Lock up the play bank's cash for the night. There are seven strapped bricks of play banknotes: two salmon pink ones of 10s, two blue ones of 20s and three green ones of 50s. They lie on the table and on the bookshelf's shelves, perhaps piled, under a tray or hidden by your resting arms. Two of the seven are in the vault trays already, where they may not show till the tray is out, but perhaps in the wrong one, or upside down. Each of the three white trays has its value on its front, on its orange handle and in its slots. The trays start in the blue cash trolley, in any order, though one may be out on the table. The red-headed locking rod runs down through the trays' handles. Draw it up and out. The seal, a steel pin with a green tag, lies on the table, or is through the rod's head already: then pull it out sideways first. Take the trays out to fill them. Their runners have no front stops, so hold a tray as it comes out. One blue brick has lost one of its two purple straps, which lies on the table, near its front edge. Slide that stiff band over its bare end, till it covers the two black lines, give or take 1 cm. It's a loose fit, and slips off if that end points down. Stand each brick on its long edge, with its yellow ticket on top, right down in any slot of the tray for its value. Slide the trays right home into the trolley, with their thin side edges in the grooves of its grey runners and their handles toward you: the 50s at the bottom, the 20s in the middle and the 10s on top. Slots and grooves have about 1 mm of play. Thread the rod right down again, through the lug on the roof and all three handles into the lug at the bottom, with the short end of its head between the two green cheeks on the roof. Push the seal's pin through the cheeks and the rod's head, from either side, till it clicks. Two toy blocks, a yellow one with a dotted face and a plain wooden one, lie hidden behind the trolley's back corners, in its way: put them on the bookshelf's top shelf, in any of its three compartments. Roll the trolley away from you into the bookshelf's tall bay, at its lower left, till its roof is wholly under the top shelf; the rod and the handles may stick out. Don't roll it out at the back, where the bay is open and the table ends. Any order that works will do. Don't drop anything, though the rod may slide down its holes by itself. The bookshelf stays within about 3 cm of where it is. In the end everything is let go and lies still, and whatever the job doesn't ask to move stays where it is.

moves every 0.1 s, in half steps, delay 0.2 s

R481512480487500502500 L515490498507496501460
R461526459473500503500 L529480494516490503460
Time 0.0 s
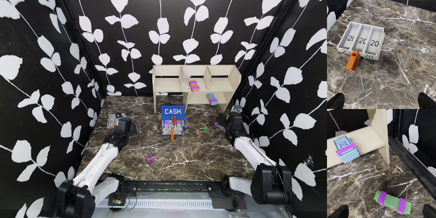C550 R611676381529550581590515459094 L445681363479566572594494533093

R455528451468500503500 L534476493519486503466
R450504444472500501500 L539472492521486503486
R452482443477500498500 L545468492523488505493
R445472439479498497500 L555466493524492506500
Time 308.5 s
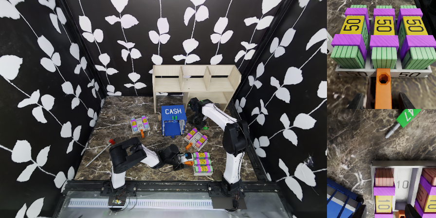C550 R563701374499600499566500425050 L543717319583556501502498400045

L500500500500500500460
L501500499500500500478
L500500500500500500485
L500500500500500500485
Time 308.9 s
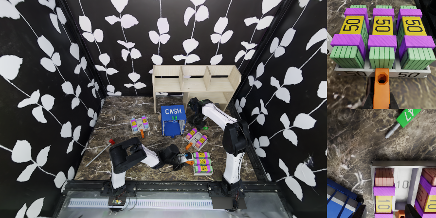C550 R563701374499600499566500425050 L543717318583556501502498400016

L500500500500500500485
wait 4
R504482496504484498460 L492478503497492503490
R508462491508468497460 L483454504496486507490
R508436485514454496475 L468438506496468507490
R510410482521446495494 L457428512496454504490
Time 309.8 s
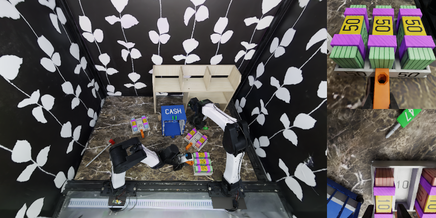C550 R563701374499600499568500427021 L543716318582557501503498400016

R508396485527444494500 L452424505498444496490
R502398486528442496500 L455420499501440490490
R494410492527442494500 L459414498505438486490
R490416499527442494500 L462408506506436481490
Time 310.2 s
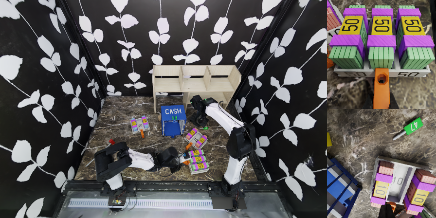C550 R563691374498600508582506444001 L535712316575565515522497402016

R482418508529444494500 L464406513507436480490
R477414514534444495500 L464408516507436477490
R471414520535444497500 L461414519507436477490
R464416524537444498500 L463416520509436475490
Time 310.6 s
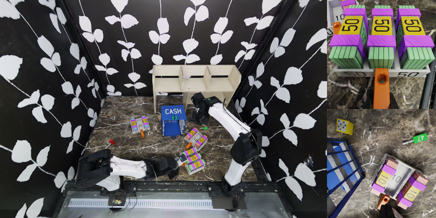C550 R560683373496599515593509465001 L530705312569566531541500409016

R458420532538444499500 L467416524509434473490
R452424535538444499500 L473412527510432468490
R447426538537444501500 L484416529510436466490
R441428541538444502500 L489424530511440467490
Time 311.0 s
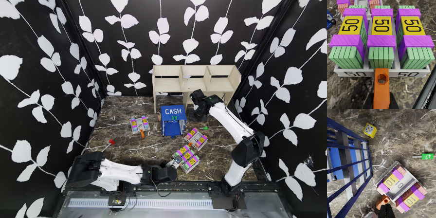C550 R554674377492596526599510494001 L522701309557566549564502423016

R436436544536442502500 L492440533510448471490
R431448543533442503500 L492456533510454477490
R427454545531442501500 L490464532509460481490
R427458545531444501500 L492466530510464482490
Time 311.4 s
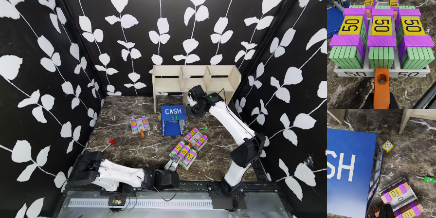C550 R547665381485592536598509518001 L521697309551562560577499436016

R431458543530450503500 L496464531512466481490
R437458543529458504500 L497464533513466480490
R451472536524470506500 L496466534515466481490
R460486529520480507500 L495468536515466484490
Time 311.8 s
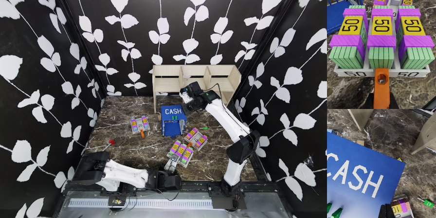C550 R537661387475588541590505544001 L520699311543562565585497448016

R474500517514488505500 L493472537515466484490
R481512509510490504500 L492474539516466485490
R485512505507492504500 L491476540516466485490
R486504504509494505500 L491478543518466486490
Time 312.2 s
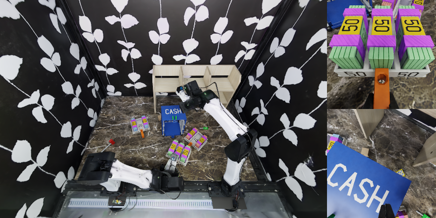C550 R533660391471585544586503551001 L520702312537563568589495455016

R486494506510494507500 L490482547518464486490
R488490505510494507500 L488484552519462488490
R488486505512494508500 L492490557521462492490
R488486505512494508500 L495492560521464498490
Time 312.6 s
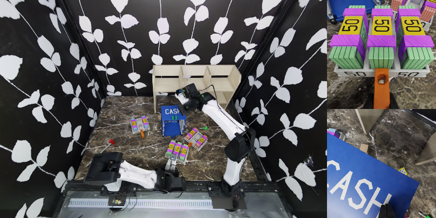C550 R532666391472587542585502552001 L520706314530563571594493466016

R489484503512496508500 L493490561521468500490
R492488500510496507500 L493482558523472502490
R493494499509496505500 L491476554523478502490
R491496498507496504500 L493472550523480502490
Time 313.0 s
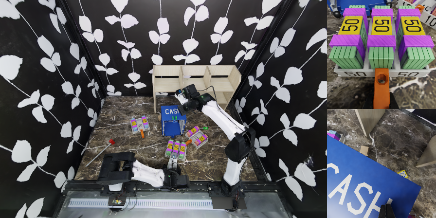C550 R532667391471585543585503552001 L521712319521564574597494477016

R493496496506496503500 L492468541523484499490
R494502495504496501500 L494468540521484500490
R495506493 L495472538521486500490
R498510490500496500500 L496474540520486502490
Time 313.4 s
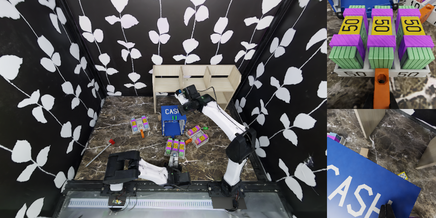C550 R532667392470584545585502552001 L521713322516564575598496482016

R498516487 L495476541520486502490
R498516487 L495474536518488500490
R499516489 L492472530518488500490
R499516489 L490472526517490499490
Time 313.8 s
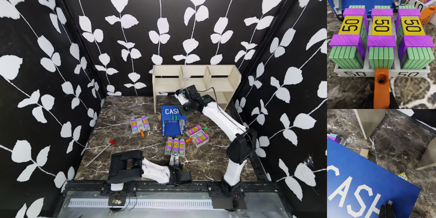C550 R532667392469583546585502552001 L522714324513562577599498485016

R499516489497496497500 L489472525516490501490
R499516489497496497500 L489472525516492501490
R499516489497496497500 L489472525516492501490
R499514489497496497500 L491472522516492501490
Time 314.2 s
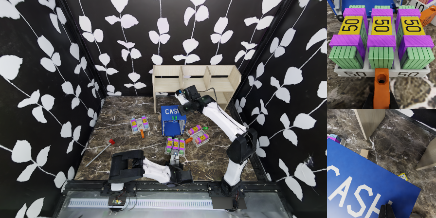C550 R532667392469583547585502552001 L523714325513562577599498486016

R499514489494496497500 L492472517516494501490
R498514490494496497500 L494474513516496501490
R498514490494498497500 L493480510513496501490
R498514490494498497500 L495486506508498500490
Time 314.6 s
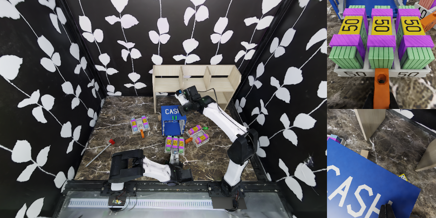C550 R532666392469582547585502553001 L522713327511560579599498488016

R499514489494498497500 L497490503
R498512490494498497500 L500494500
R498512493 L500496497
R500512492494498497500
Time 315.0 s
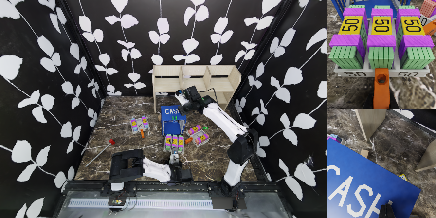C550 R531666392469582548585501553001 L521711328509557582599499489016

R498512493
R498512493
R498512493
R498512493494500500505
R498512493
R498512493 L497504500
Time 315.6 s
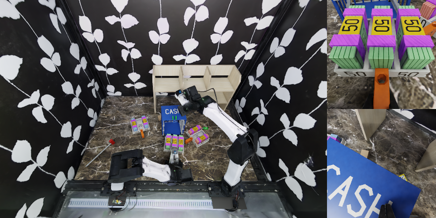C550 R531666392469582548584501554001 L522710328510556582599499489016

R500512492 L497504500
R498512493 L500504506499498501490
R498512493 L505502512500496500490
R500512492 L508502518499494499490
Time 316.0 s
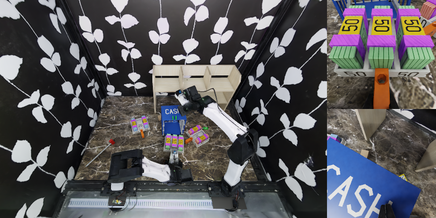C550 R531666392469582548584501554002 L521710328510556582599499489016

R498512493 L510502525499492499490
R498512493 L511502526499492499490
R498512493 L513506525499492499490
R498512493 L507510519499494501490
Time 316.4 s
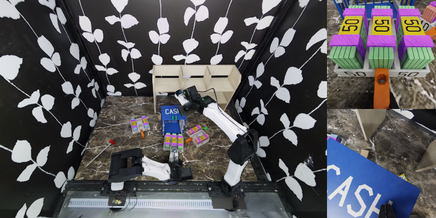C550 R531666392469582548584501554002 L521710330508556582600498491016

R498512493 L502514515499494504490
R498512493 L496516510499496504490
R498512493 L493516507497498506490
R498512493 L495518506497498506490
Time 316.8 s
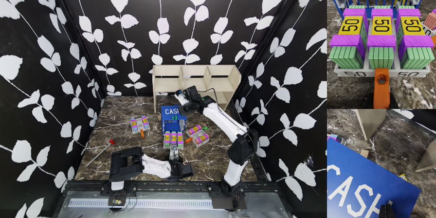C550 R531666392469582548584501554002 L521709333507556583600496495016

R498512493 L495520506499498507490
R500512492 L495516509497498506490
R498512493 L495514509499498504490
R498512493 L495514509499498504490
R498512493 L495516509497498506490
R498512493 L493516507497498506490
R498512493 L495516506497498506490
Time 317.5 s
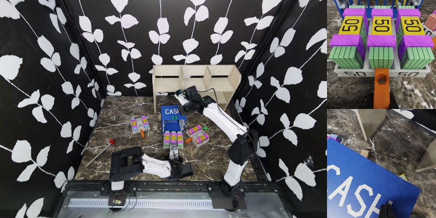C550 R531666392469582548584501554002 L521709333506556583600495496016

R498512493 L495516506497498506490
R500512492 L493516505499498507490
R498512493 L493512505499498507490
R498512493 L493508502
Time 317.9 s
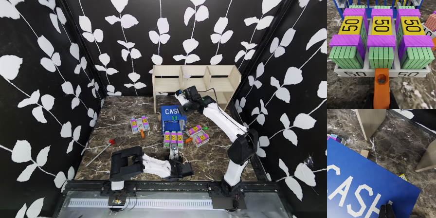C550 R531666392469582548584501554002 L522709333506556583600495496016

R498512493
R498512493
R500512492
R500512492
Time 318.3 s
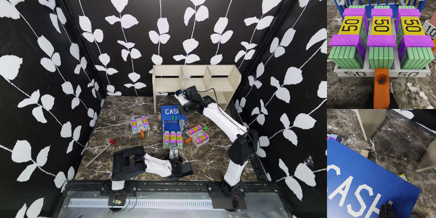C550 R531666392468582548584501554002 L521711334504556583600498496016

R498512493
R498512493
R498512493
R498512493 L502500504
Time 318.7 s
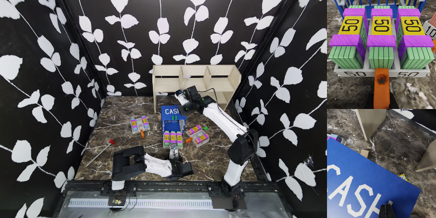C550 R531666392468582548584501554002 L521710334504556583600497497016

R500512492 L502500510500498500490
R498512493 L505498515500496500490
R498512493 L505498521500494497490
R498512493 L503500524500492497490
R500512492 L503500524500492497490
R500512492 L501500520
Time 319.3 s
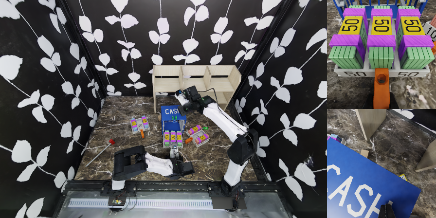C550 R531666392468582548584501554002 L521710335503556582600497498016

R498512493 L499500513
R498512493 L498500509
R500512492 L498500509
R500512492 L498500509
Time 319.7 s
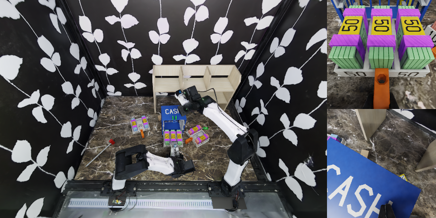C550 R531666392468582548584501554002 L522710337501557582600497501016

R498512493 L498500509
R498512493 L498500509
R500512492 L496500507
R500512492 L497500506
R500512492 L497500506
R500512492 L497500506
R498512493 L497500503
R500512492
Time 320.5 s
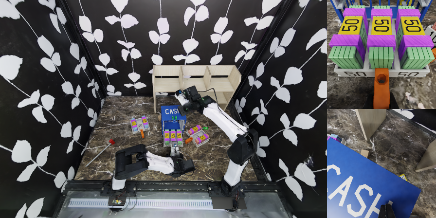C550 R531666392468582548584501554002 L522710338501557582600497501016

R500512492
R498512493
R498512493
R498512493 L497500506501496501490
R500512492 L498502509500494503490
R500512492 L502502513500492503490
R500512492 L505502512500492503490
R500512492 L508500515500492503490
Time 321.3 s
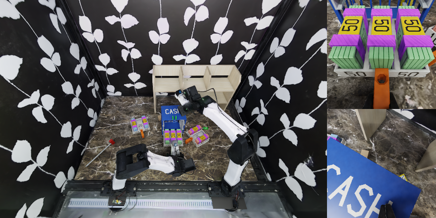C550 R531666392468582548584501554002 L523710339500557582600497502016

R500512492 L512500519500492500490
R500512492 L514498529500498500490
R500512492 L516498539500506500490
R500512492 L512496546500508500490
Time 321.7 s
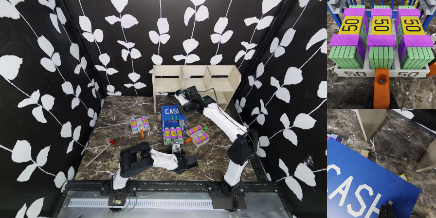C550 R531666392468582548584501554002 L524711343495556583600497508016

R500512492 L510498552499508501490
R500512492 L508498548501508501490
R500512492 L508500545501508501490
R500512492 L509498532500508500490
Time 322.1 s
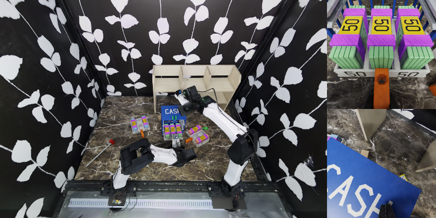C550 R531666392468582548584501554002 L524710351495557582600497508016

R500512492 L508498526500506500490
R501512493 L507500522
R501512493 L507500519
R500512492 L505500518
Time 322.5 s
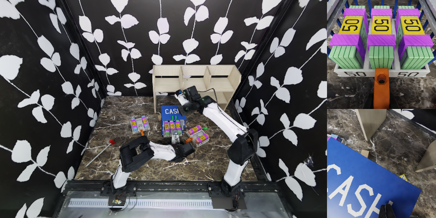C550 R531666392468582548584501554002 L523711357495557582600497508016

R501512493 L507500517
R500512492 L506500514
R500512492 L505500515500502500490
R500512492494500497500 L502500515
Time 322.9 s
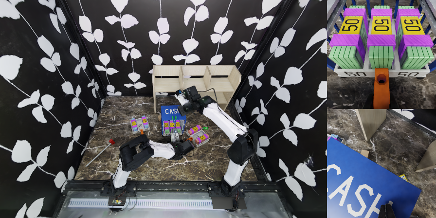C550 R531666392468582548584501554002 L523711360495556582600497508016

R501512493 L502500515
R501512493 L502500510
R500512492 L503500508
R500512492 L503500508
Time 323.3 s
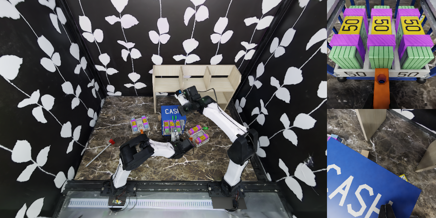C550 R531666392468582548584501554002 L523711362495556582600497508016

R501512493 L503500508
R501512493 L503500508
R501510493 L503500508
R501510493 L503500508
R501510493 L505500507
R501510493 L503500506
R501510493 L502500507
R501510493 L505500507
R501510493 L505500507
R501510493 L502500507
R501512493 L503500506500500500525
R501510493 L503500506500500500525
R501510493 L506500505499502499521
R501510493 L527512482491512498500
R501512493 L530518473490514499500
